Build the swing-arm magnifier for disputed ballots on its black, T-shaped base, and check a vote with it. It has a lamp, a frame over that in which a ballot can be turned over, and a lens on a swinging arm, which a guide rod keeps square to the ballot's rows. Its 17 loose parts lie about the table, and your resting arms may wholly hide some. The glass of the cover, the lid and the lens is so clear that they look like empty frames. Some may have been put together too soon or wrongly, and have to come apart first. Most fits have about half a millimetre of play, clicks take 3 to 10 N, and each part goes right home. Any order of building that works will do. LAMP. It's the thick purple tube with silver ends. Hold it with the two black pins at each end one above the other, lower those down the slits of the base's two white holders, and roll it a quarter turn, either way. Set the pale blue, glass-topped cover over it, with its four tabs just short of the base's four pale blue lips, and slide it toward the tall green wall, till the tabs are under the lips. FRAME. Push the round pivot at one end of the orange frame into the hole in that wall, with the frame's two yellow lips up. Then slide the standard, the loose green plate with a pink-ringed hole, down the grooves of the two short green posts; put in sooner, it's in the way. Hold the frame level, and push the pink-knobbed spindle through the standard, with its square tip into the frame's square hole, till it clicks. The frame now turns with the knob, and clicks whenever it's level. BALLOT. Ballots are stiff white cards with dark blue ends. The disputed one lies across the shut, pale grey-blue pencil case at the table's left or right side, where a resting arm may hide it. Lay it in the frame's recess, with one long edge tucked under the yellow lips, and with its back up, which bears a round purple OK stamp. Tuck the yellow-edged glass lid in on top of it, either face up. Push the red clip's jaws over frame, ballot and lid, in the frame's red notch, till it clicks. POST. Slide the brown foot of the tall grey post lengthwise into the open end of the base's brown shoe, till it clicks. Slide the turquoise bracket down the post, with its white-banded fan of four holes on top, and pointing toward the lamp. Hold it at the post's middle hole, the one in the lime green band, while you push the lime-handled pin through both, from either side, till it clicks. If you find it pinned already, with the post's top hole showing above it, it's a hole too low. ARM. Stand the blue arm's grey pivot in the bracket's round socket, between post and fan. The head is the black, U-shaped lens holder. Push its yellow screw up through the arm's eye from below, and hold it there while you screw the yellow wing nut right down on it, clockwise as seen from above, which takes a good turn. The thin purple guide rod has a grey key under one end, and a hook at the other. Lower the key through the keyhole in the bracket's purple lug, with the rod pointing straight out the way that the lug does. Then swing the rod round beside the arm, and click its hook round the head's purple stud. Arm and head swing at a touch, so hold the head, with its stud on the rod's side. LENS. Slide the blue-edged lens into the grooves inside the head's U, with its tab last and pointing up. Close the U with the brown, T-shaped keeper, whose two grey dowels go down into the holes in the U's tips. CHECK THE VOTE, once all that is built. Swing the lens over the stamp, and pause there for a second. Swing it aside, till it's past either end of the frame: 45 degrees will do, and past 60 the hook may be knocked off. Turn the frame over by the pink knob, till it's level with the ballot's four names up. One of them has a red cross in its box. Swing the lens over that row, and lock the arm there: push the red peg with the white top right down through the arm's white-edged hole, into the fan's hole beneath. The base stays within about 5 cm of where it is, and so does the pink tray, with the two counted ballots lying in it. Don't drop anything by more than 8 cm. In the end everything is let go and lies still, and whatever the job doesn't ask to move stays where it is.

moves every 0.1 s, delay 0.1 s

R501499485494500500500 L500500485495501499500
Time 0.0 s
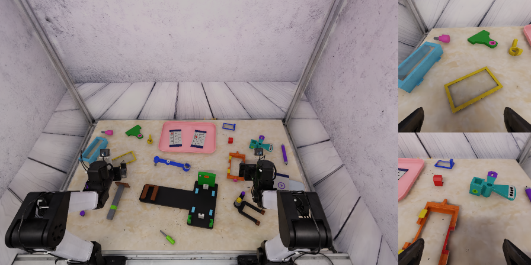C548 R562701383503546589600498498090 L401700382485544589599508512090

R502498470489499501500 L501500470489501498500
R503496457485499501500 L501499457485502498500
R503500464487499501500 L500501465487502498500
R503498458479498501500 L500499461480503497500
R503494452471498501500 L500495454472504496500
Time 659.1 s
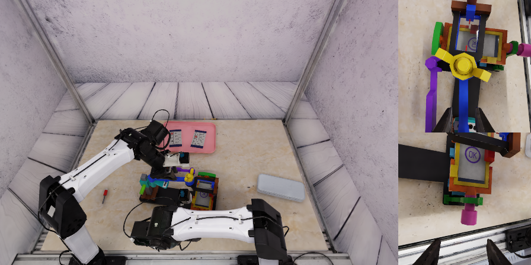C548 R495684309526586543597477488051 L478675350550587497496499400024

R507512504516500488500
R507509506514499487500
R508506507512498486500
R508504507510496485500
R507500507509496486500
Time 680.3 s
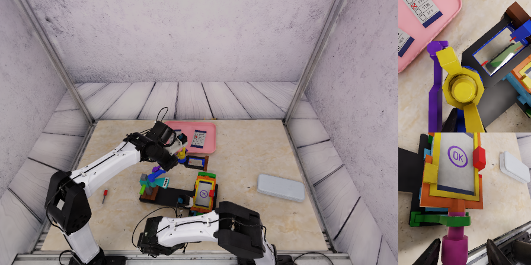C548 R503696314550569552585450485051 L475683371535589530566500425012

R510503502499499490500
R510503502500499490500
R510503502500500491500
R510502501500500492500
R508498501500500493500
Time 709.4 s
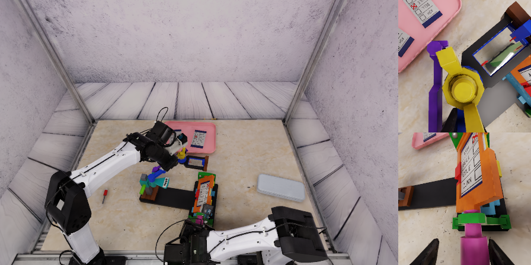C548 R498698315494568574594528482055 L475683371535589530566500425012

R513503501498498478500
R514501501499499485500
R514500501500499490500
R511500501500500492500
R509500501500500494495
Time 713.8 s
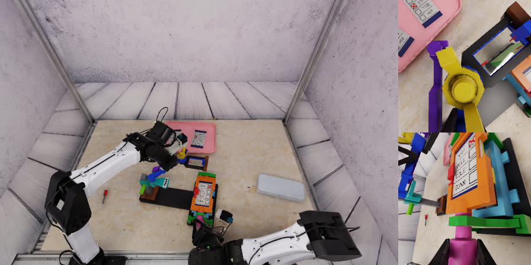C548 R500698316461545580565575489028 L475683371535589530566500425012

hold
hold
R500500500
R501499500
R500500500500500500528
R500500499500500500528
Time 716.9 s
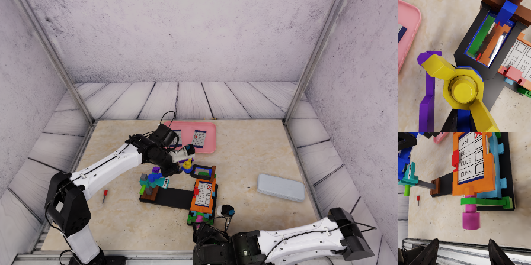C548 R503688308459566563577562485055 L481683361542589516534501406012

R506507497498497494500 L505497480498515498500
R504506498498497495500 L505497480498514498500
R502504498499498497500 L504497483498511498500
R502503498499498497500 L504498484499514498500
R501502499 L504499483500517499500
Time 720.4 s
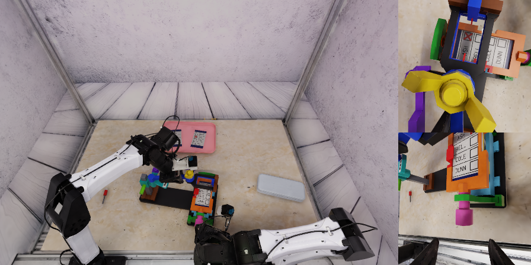C548 R505689306461570559581557487055 L483682351546589501504499400026

L486483505502498501500
L485482503
L489487499
L492492499
L494496501
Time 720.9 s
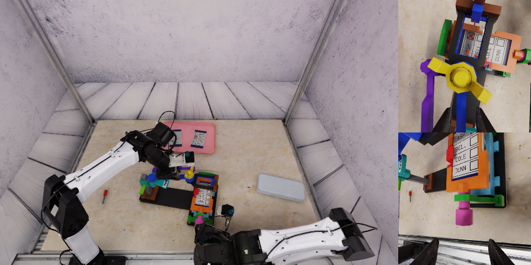C548 R505689306461570559581557487055 L481677352546589503506499400026

L495498502
L495498503
L496498503
L497498503
L498499502
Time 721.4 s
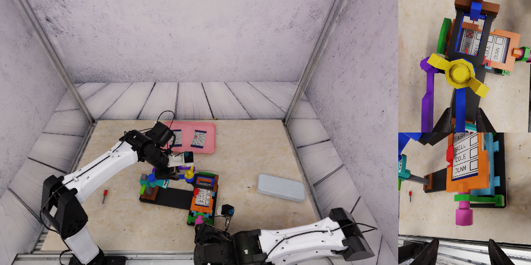C548 R505689306461570559581557487055 L480677352546589502506500400026

L498500501
L499500501
hold
hold
hold
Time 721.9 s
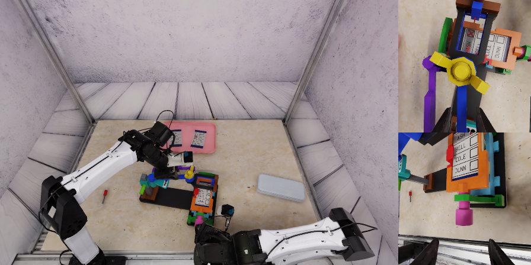C548 R505689306461570559581557487055 L479676352546589504506501400026

L492495501498497503500
L483490502496493506500
L472487508496486507511
L463489511495480507511
L469498507494483506507
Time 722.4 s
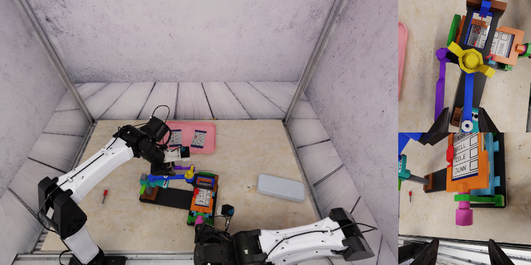C548 R505689306461570559581557487055 L474672355542590507513502401033

L466500505493481506500
L464501504492479506500
L457502504492476507500
L454503504491474507500
L454503500491474507500
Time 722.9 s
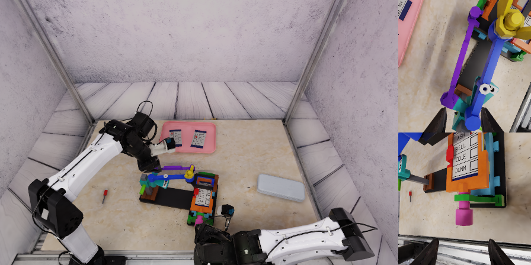C548 R505689306461570559581557487055 L459671359533594511537497407037

L454505498490474507500
L454507495490474507500
L455508494490474507500
L455511493490473507500
L456512493490473507500
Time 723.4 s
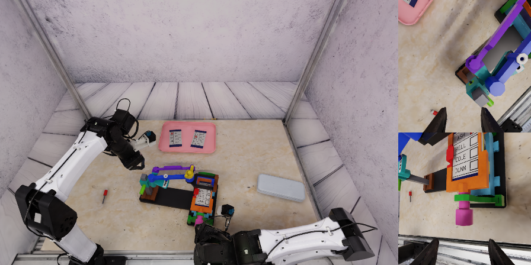C548 R505689306461570559581557487055 L441670360523596513565495424037

L456515493490473507500
L457516493491473506500
L458519495492473506500
L458521498494474506500
L461526500494475505500
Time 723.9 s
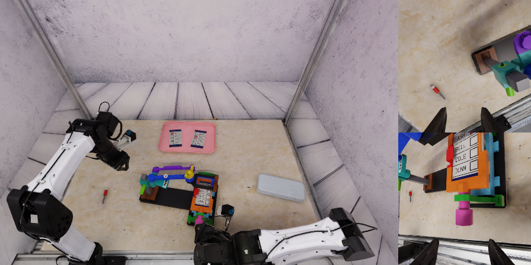C548 R505689306461570560581557487055 L424674360512599511586495450037

L462530502494476505500
L471527503495481504500
L474530505496482504500
L474537506496483504500
L472543506496483504500
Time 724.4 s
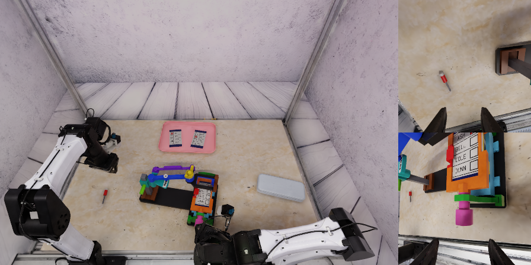C548 R505689306461570560581557487055 L411681360505599509596497473037

L472546504495483504500
L473548502495484503500
L475548499494485503500
L481539499495488502500
L484535498495490502500
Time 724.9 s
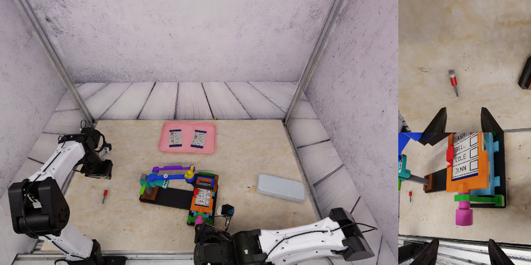C548 R505689306461570560581557487055 L400695359501600505600500492037

L487531496496491502500
L488532492495491502500
L489530491494492502500
L491527492494493501500
L492524493495494501500
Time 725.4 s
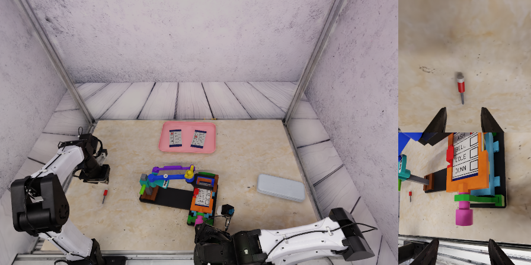C548 R505689306461570560581557487055 L396703358499600503600501501037

L494521493495495501500
L497521493495496501500
L499522493495497500500
L500523493495497499500
L500523493495498499500
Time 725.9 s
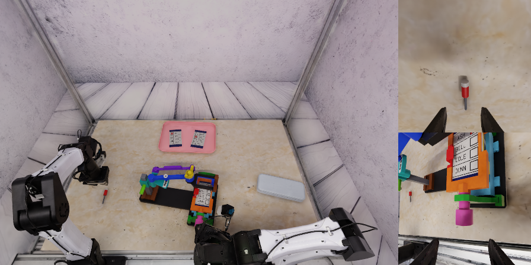C548 R505689306461570560581557487055 L394706357498600503600502503037

L500519493495498499500
L501517493495498499500
L501515494495498499500
L501514493495498499500
L501514493495498499500
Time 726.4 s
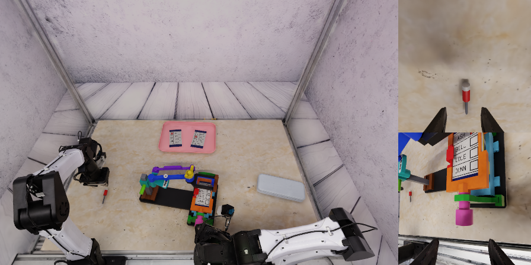C548 R505689306461570560581557487055 L393708358498600503600502504037

L501514492495498500500
L501512493496498500500
L501507496497499500500
hold
hold
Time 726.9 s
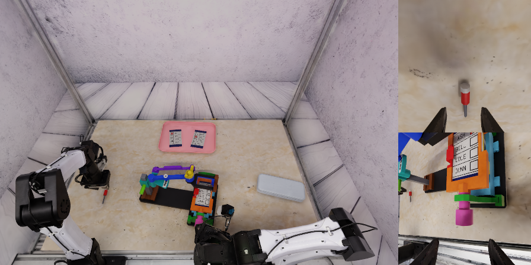C548 R505689306461570560581557487055 L394712355499600499600501505037

hold
L500498501
hold
hold
L500498501
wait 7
L501505501501500500500
L501510503502500499500
L502514501
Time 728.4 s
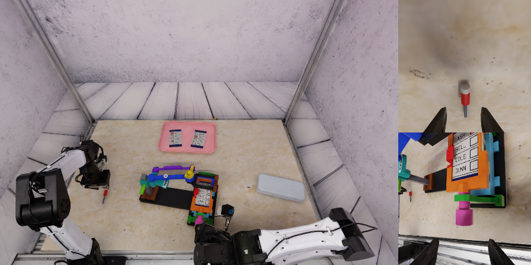C548 R505689307461570560581557487055 L394712356499600499600501506037

L503518498
L503518496500500498500
L502517497
L502516498
L503514497499500498500
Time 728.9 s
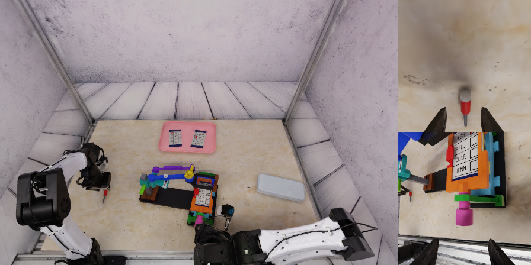C548 R505689307461570560581557487055 L394715356498600500600502506037

L502515497
L501515497499500499500
L501514497
L501511497
L501508498
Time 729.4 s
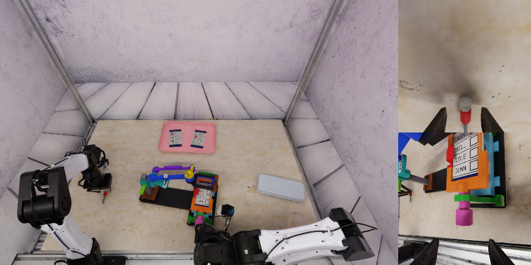C548 R505689307461570560581557487055 L394718355499600500600501506037

L501507497
L501507497
L502507496499500499463
L502506497499500499463
L501504498499500499484
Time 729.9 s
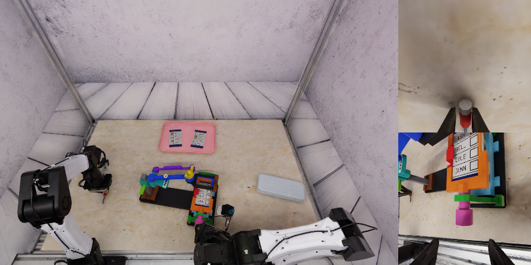C548 R505689307461570560581557487055 L394719355499600500600501506014

L501503498499500499490
L501503498499500499490
L501503499499500499490
L501504498
L501503499
L501503499
L501503499
L501503499
L501503499
L501503499
L501503499
L501493499
L501483500500500500490
L501478499
L501474499
L504465502503502502490
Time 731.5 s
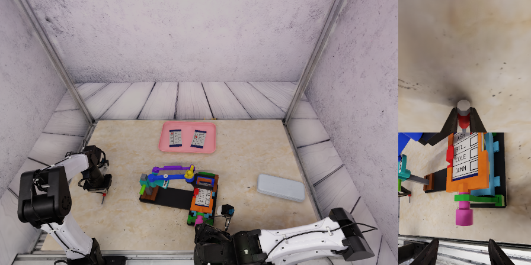C548 R505689307461570560581557487056 L394718354499600497600501506012

L507456503505504504490
L515446514512506507490
L522440522518509510490
L528439521523510511490
L529439518525510510490
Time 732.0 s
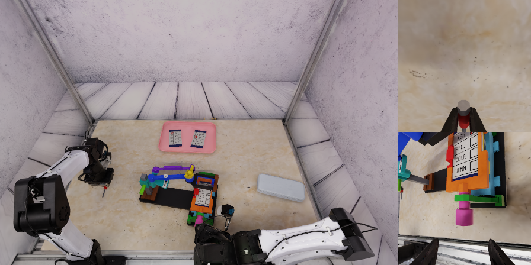C548 R505689307461570560581557487056 L400705358495600508600505497012

L528439512526509509490
L529442507525508507490
L529445504525507506490
L530447502525507504490
L530447502527506502490
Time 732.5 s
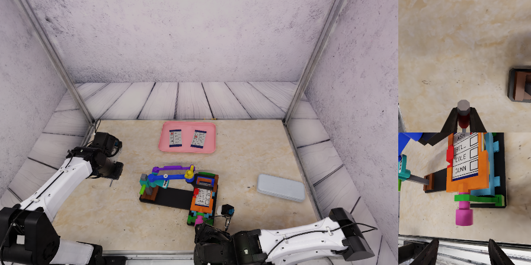C548 R505689307461570560581557487056 L414686360491593536597515483012

L530446504529506500490
L531447506530505497490
L532448509531505495490
L533451510531505493490
L535451511531505491490
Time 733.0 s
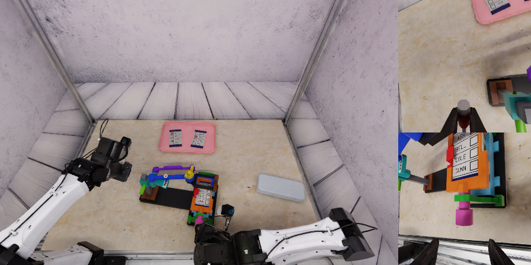C548 R505689307461570560581557487056 L428672359499579561595520475012

L536452511532505488490
L538450512532505485490
L539452511532505483490
L540450511533505481490
L540452508533505480490
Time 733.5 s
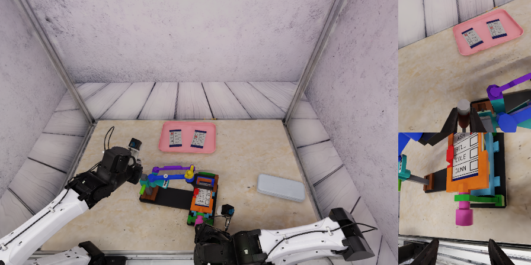C548 R505689307461570560581557487056 L443666360515560579593519468012

L539451506533505478490
L537450502532505476490
L535448498532505474490
L530451491530505473490
L527453486528505473490
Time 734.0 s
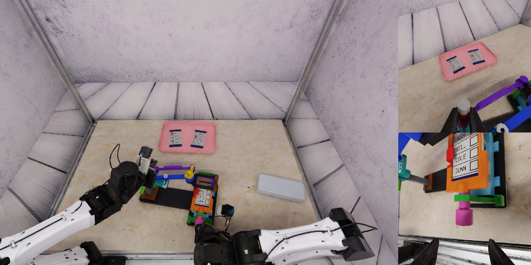C548 R505689307461570560581557487056 L459664360533535588591513460012

L520458483525504474490
L515460483522504475490
L509462485519502477490
L504467491514501481490
L501471496511500484490
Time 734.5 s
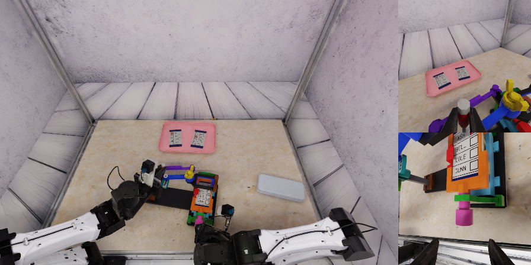C548 R505689307461570560581557487056 L467664354544513589589506455012

L501477498508500487490
L501482498506500490490
L500484498505500491490
L500486498504500492490
L500489498504500493490
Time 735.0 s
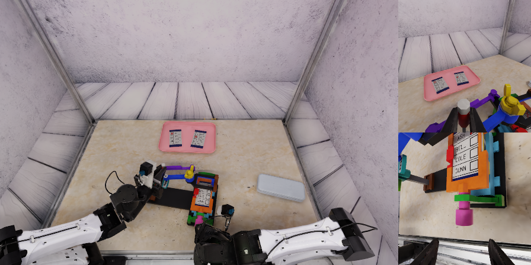C548 R505689307461570560581557487056 L467664353545507589589503455012

L500489498503500493490
L500489498503500494490
L500489497503500495490
L500489498502500495490
L500489498502500495490
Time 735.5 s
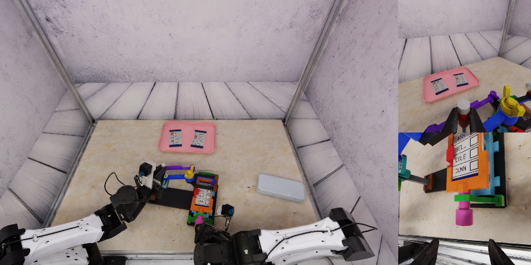C548 R505689307461570560581557487056 L467664354545505589589502455012

L500489497502500495490
L500489498502500496490
L499489498502500496490
L498489499503500496490
L498490499503500497490
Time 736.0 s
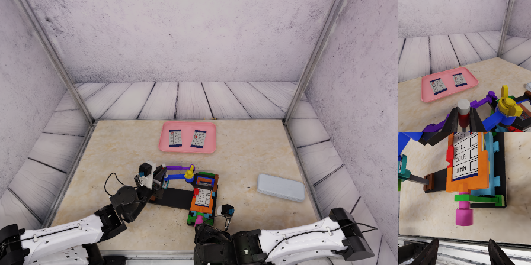C548 R505689307461570560581557487056 L468663353546504589589500454012

L499493500
L499496500
hold
hold
hold
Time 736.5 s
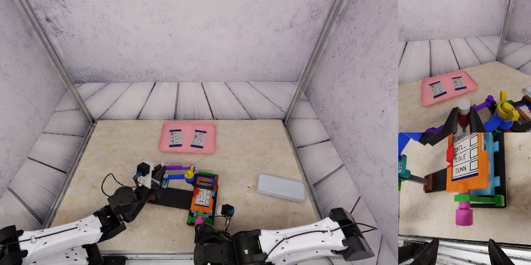C548 R505689307461570560581557487056 L467661353546501589589499454012

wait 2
L500503501499500500508
L500504501
L501507500
L501509500
L501509500
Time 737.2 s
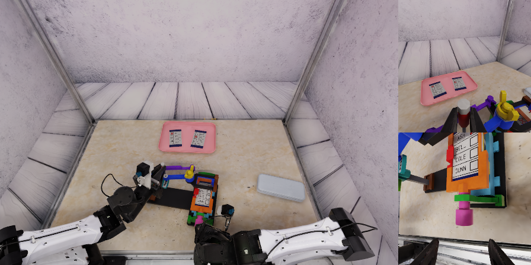C548 R505689307461570560581557487056 L467661353546501589589499454012

L501507501
L502504501
L502504501
L502505501
L501505501
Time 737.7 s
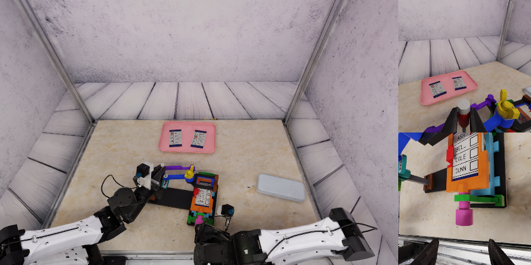C548 R505689307461570560581557487056 L467662353546501589589499454012

L501504501
L501502500
L501502500
hold
hold
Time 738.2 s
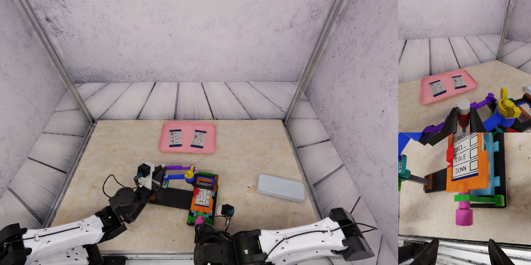C548 R505689307461570560581557487056 L467663353546502589589499454012

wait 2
L500501500
L500502500
L500504500
L500506500500500499500
L499507500
L499506499
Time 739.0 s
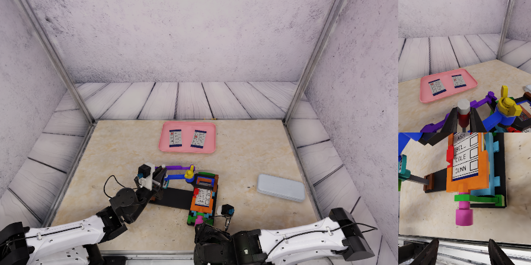C548 R505689307461570560581557487056 L467664353546502589589499454012

L500504499
L500503499
hold
hold
hold
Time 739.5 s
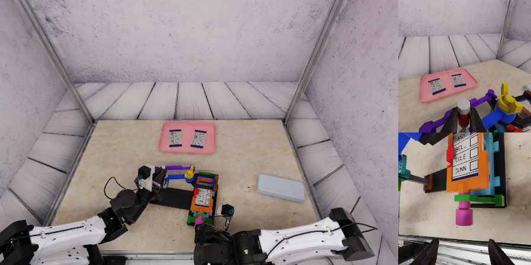C548 R505689307461570560581557487056 L467666353546502589589498454012

L500501500
L500502501501499499500
L500505501
L500507501
L500507500
L500506500
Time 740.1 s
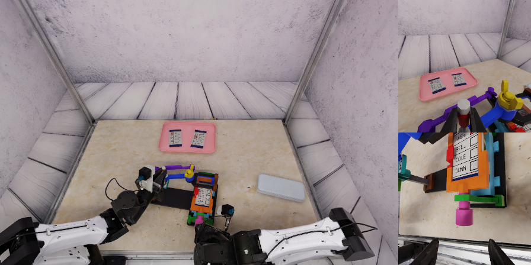C548 R505689307461570560581557487056 L467668353545501589589498455012

L500505500
L500506500
L500506500
L500507499
L500507499
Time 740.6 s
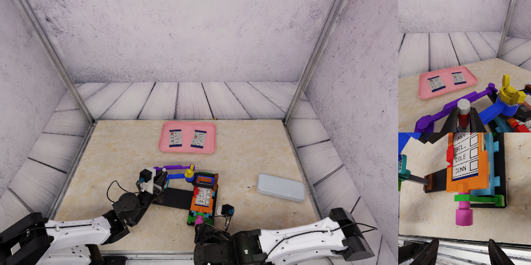C548 R505689307461570560581557487056 L467671353545501589589498455012

L500506500501499499500
L500512500499499502500
L501516499497499504500
L501520499495500506500
L500523499494500508500
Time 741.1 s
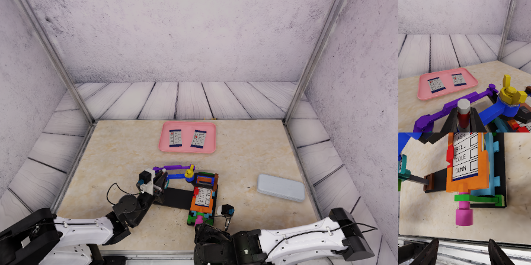C548 R505689307461570560581557487056 L467672353545498590589496455012

L500526499493500509500
L500526499493500509500
L500529498492500510500
L500532498492500511500
L499533498491500511500
L499534498491500511500
L499534498491500511500
L499533498491501511500
L499533498491500511500
L499533498491500511500
L499533498491500511500
L499533498492500511500
